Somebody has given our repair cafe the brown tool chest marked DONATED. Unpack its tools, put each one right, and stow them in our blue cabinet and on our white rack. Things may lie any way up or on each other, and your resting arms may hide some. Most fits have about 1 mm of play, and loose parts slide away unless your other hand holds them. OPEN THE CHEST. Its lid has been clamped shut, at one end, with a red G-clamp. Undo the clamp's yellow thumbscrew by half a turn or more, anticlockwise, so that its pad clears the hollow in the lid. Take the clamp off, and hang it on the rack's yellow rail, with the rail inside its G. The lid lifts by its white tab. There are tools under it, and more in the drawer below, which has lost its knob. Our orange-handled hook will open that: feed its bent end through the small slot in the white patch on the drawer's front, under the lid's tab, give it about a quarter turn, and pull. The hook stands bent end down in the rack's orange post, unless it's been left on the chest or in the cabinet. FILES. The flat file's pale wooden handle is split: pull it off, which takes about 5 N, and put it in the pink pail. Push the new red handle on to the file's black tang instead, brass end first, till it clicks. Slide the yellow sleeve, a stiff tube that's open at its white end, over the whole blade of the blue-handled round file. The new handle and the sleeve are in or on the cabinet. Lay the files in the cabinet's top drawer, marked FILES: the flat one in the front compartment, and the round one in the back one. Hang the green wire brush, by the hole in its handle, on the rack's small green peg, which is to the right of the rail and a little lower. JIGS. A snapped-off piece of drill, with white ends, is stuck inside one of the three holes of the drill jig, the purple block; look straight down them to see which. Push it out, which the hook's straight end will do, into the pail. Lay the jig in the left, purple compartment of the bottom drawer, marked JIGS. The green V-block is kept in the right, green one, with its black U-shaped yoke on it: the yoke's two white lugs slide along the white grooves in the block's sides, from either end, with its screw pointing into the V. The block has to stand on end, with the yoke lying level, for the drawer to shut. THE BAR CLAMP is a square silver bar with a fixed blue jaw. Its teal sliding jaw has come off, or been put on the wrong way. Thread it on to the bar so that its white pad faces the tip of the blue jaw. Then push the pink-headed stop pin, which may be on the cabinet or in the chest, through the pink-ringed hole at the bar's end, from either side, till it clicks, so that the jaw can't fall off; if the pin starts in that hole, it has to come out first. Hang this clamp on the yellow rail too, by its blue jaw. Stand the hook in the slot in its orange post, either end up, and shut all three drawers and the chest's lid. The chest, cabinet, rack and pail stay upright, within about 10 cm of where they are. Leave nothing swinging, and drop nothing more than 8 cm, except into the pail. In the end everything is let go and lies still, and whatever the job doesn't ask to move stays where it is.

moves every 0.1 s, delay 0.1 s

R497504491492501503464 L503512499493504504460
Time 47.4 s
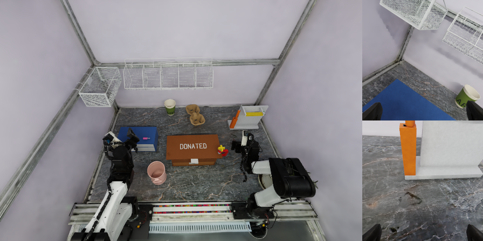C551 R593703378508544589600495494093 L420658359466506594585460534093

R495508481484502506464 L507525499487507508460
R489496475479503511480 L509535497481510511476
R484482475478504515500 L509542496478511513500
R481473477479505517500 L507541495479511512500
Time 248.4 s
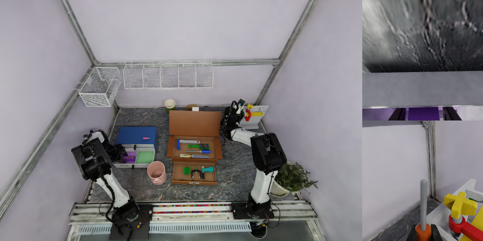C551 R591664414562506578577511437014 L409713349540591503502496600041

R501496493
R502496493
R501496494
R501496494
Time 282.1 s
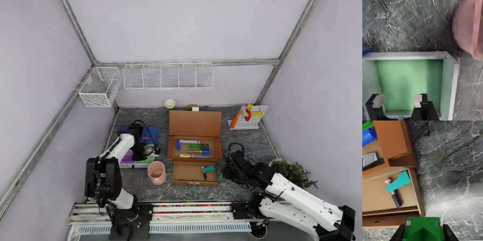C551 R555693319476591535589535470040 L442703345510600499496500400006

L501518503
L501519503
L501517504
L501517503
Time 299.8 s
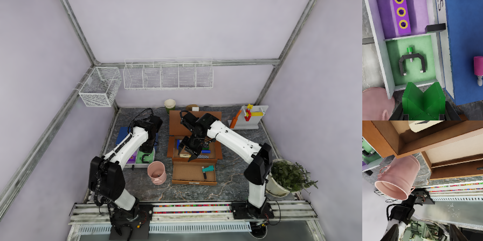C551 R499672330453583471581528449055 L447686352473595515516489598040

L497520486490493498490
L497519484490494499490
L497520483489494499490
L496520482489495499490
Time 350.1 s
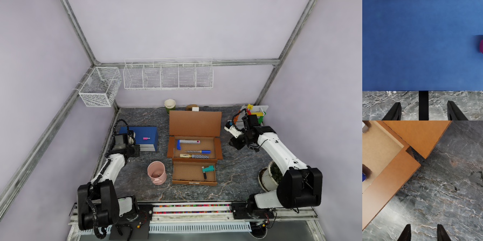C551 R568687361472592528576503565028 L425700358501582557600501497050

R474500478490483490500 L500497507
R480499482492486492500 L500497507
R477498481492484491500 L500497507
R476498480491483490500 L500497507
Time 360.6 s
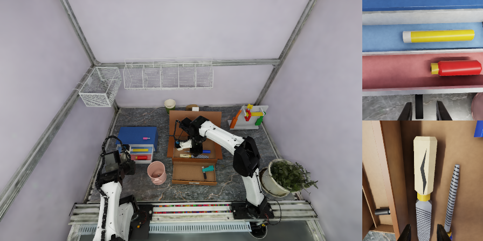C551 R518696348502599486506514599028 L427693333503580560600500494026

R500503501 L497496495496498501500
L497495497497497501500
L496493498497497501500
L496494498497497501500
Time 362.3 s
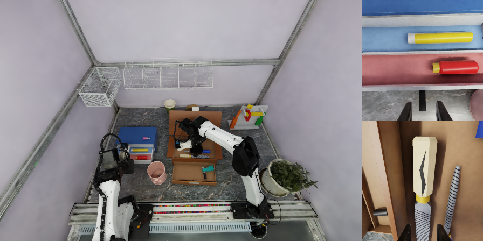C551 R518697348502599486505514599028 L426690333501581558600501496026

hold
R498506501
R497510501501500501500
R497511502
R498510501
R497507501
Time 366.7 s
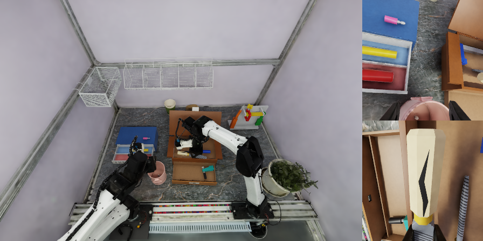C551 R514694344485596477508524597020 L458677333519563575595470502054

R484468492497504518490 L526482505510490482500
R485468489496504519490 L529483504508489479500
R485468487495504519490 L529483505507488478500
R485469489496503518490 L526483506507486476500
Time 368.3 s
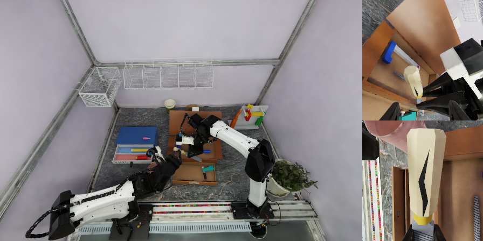C551 R507684339457585470506536593020 L491668334535536586556418511054

R498494501 L499499509502497501500
R498497502 L499501508501498502500
R498498501 L500500505
R499499501 L499498503
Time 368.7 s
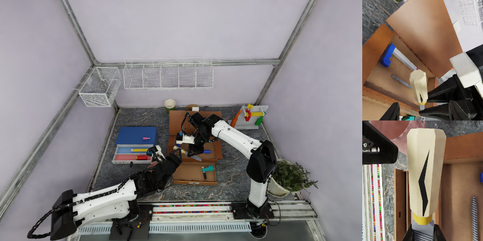C551 R507682339455585471506535594020 L491668337534535587555417512054

L500498501
L499498501
L499498501502499502500
L499498501
L499498501
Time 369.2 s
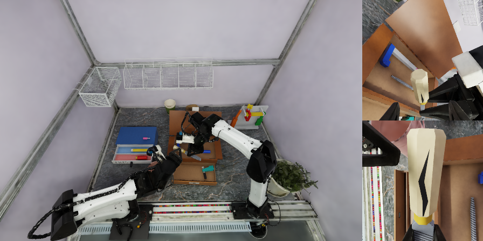C551 R507681340455585472506534594020 L491668337534535587555417512054

L498499501
L498498501
L498498501
hold
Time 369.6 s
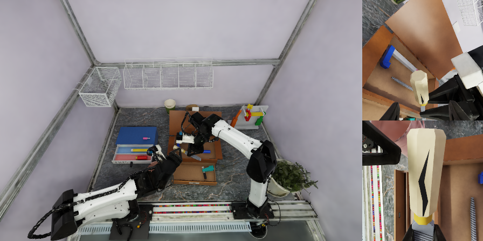C551 R507681340455585472506534594020 L491668337533535588556418511054

hold
hold
hold
hold
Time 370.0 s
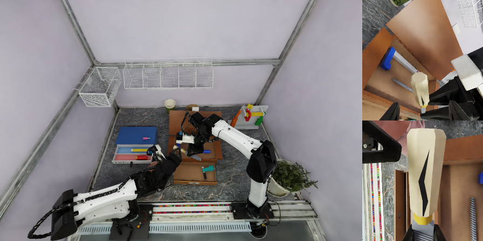C551 R507681340455585472506534594020 L490668337532534588556418511054

L504502506499500499500
L507504511499500498500
L509504512498501497500
L509502511499501496500
L509499509499502495500
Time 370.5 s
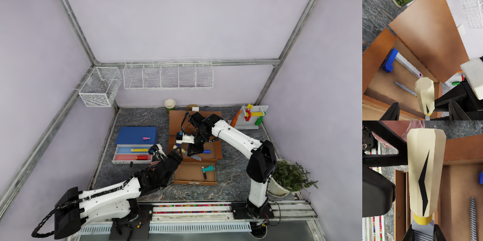C551 R507681340455585472506534594020 L491670340530536588557419514054

L509499508499502496500
L508499506499502496500
L507500506499501497500
L506501506
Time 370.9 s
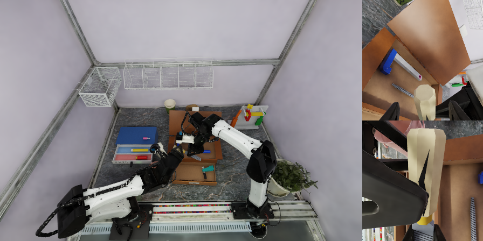C551 R507681340455585472506534594020 L492672343530536588556418515054

L505502507498501498500
L505500504
L505498502499502498500
L505498500499502497500
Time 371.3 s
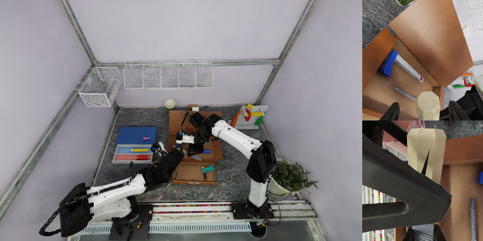C551 R507681340455585472506534594020 L492673345528537588556419516054

L504498500
L504498500
L504498500
L503498500
L502499500
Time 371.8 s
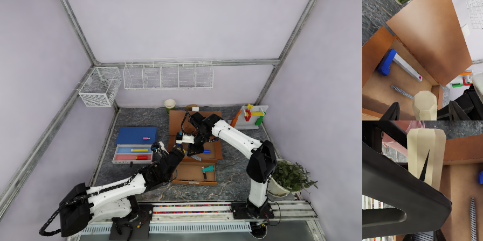C551 R507681340455585472506534594020 L493672345530537588556418516054

hold
hold
L500500500500499500460
L500500500500499500460
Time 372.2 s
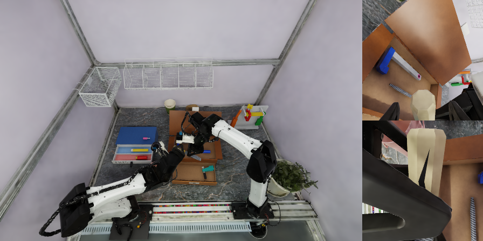C551 R507681340455585472506534594020 L493672344531537587555418516045

L500500500500499500465
L499501500500500501482
L499501500500500501482
L499500500501500501482
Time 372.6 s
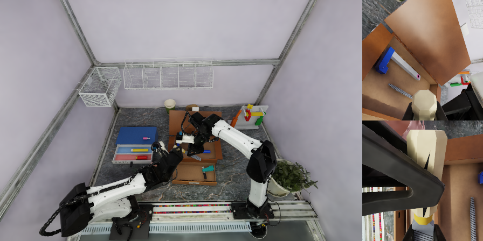C551 R507681340455585472506534594020 L494672345531537587554417516019

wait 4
R506503498498501497490 L495497502502497501490
R512507495497501494490 L491495505503494500490
R514509494496501492490 L488493506504493500490
R518511492495502490490 L486491508504492500490
R519512491494502489490 L485490508505491500490
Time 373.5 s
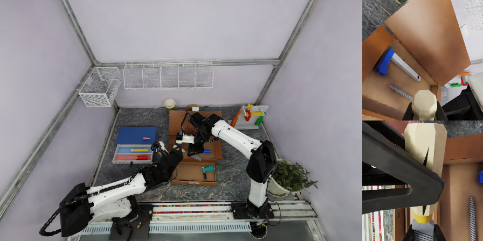C551 R507682340456585472507534594020 L493672345530537588554418516019

R518512491494502490490 L487489507504492499490
R513510490494501492490 L490490506504494499490
R511508492495501494490 L492492504503495499490
R507507493496501496490 L495494502501498499490
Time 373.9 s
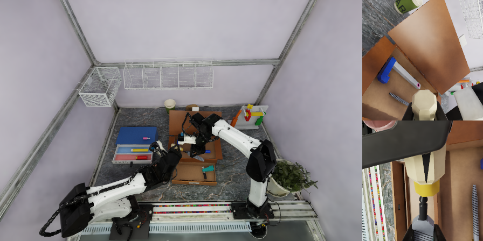C551 R511683339462588470510536593020 L490670347524534591554417517019

R504505495497500498490 L498497500500500500490
R499502497499500501490 L496497499498503500490
R494499499500500504490 L494498498497506501490
R491497500501500505490 L491496498496507501490
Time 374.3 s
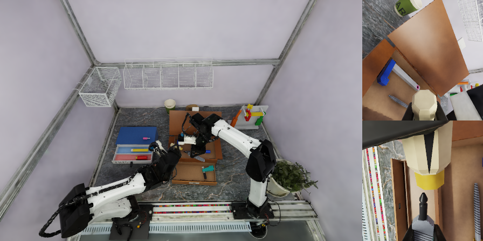C551 R511684339462588470510536593020 L490670347523533591553417517019

R489495501501499507490 L491498496496508502490
R491495499500499506490 L496502496496508502490
R492494498500499506490 L497503496496507502490
R493494497500499505490 L497504497496505502490
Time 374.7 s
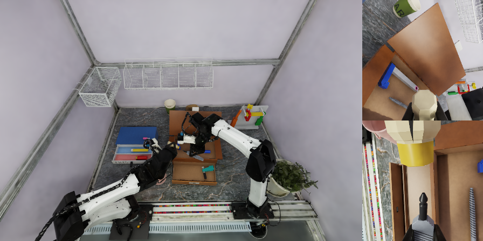C551 R510683340460587472509535593020 L486667348527534590553417515019

R493494497500499505490 L495502497497504502490
R493493497500499505490 L495500498497504501490
R492493497500499505490 L494498498498504500490
R493493496500499505490 L495499498498503500490
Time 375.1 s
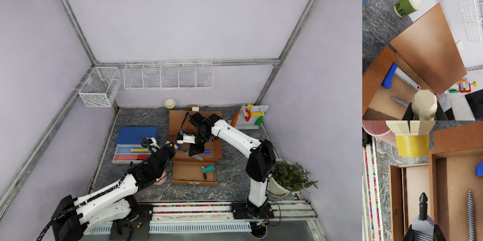C551 R509683341458587472509534594020 L484667348528535589554417516019

R493493496500499505490 L499500497498503501490
R494493495499499504490 L501502497498503501490
R495493495499499504490 L502502497498503501490
R495494495499499504490 L502501498498503501490
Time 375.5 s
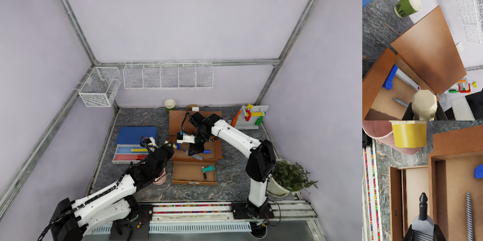C551 R508683341457586473508534594020 L482666348529536589554417516019

R495494495499499503490 L501501498498503501490
R496494495
R497495496 L501498499
R499496498 L501498499
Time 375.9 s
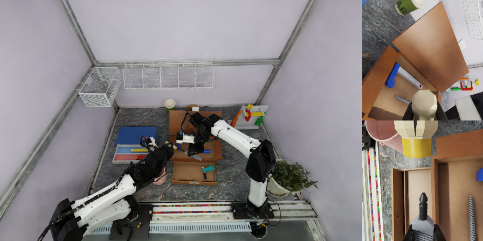C551 R507682340456585471507535593020 L483667347530538588555418516019

R500496499
R501497500
R501497500
R501497500
R501497500
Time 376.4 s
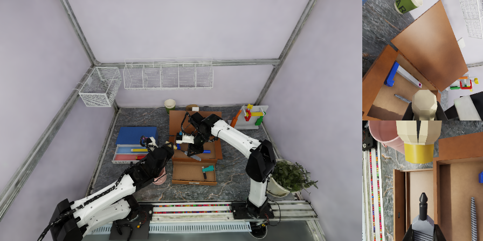C551 R507682340456585471506535593020 L483666347531538587555418516019

R501498500
hold
hold
hold
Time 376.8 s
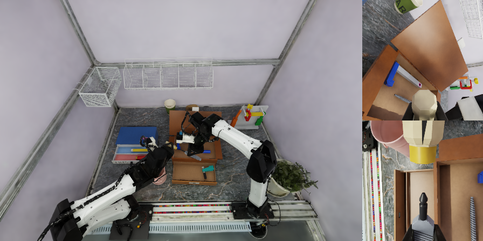C551 R507681340455585472506535594020 L483666347531538587555418516019

hold
L492510492494499504490
L484520483487499508490
L484520483487499508490
L479523477482498509490
L475526471478497510490
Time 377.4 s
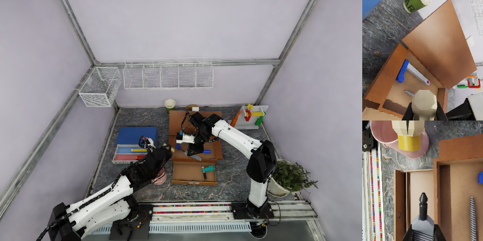C551 R507681340455585472506535594020 L479669344528545584559423522019

L479523474481497508490
L474522470479496509490
L471523466475495511490
L476519472479496509490
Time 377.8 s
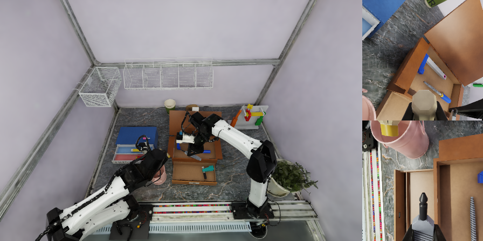C551 R507681340455585472506535594020 L473672337522561576564432535019

L475517470479495510490
L473521469478495511490
L477518474482495509490
L479518476484495508490
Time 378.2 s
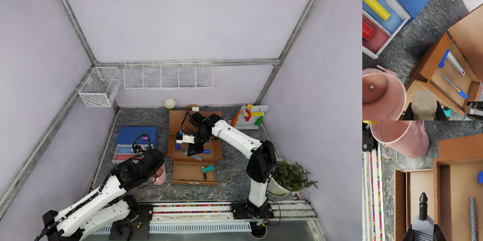C551 R507681340455585472506535594020 L468673331516572567567442546019

L480520478485494508490
L484517482487495506490
L490516489492496504490
L494517494495497502490
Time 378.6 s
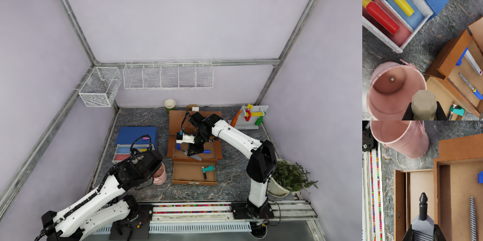C551 R507681340455585472506535594020 L464676325510581558569452554019

L496519496496497502490
L496520497496498502490
L496519497497498501490
L496518497497498501490
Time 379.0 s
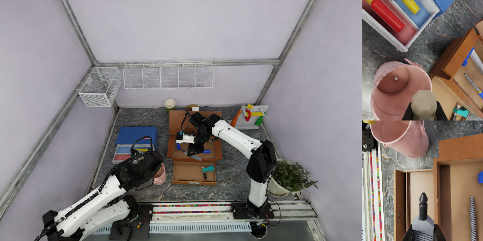C551 R507681340455585472506535594020 L463678325509582557569454556019

L496519496497498502490
L496519496497498502490
L496516497497498502490
L497512497497498502490
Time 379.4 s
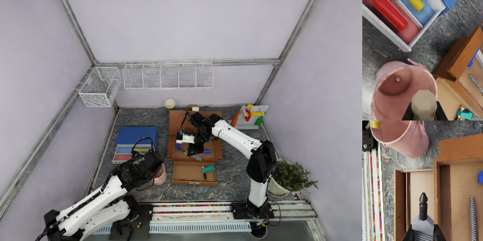C551 R507681340455585472506535594020 L463681325508582556569455556019

L497510497497498502490
L497510497497498502490
L497509497498498501490
L497509497498498501490
L497509497498498501490
L497507498
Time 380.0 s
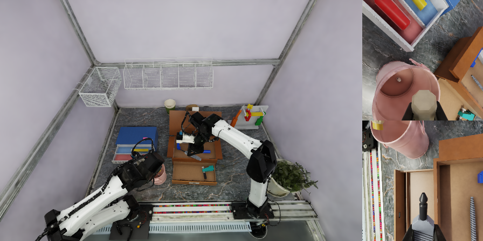C551 R507681340455585472506535594020 L463683324508583555569455557019

L498503499
hold
hold
hold
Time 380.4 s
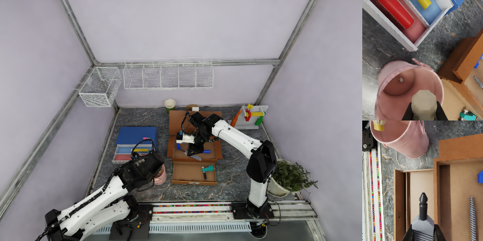C551 R507681340455585472506535594020 L462684324507583555568456558020

L499501500500500501521
L499500500500500501521
L499500500500500501518
hold
hold
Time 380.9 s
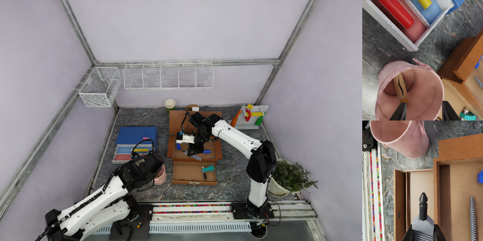C551 R507681340455585472506535594020 L462684324507583555568456558039

hold
hold
hold
hold
